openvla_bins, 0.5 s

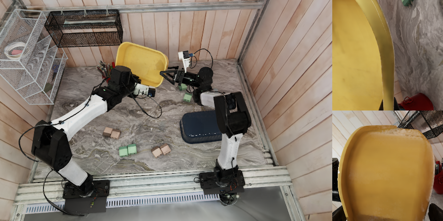R -10 -176 895, -96 -27 -3, 7 -35 94, 92. L -126 -137 932, 35 -38 86, -21 86 46, 5. Camera 948, -1 -52 -85

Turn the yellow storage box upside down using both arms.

128 128 128 127 128 128 144 128 128 128 128 128 128 0
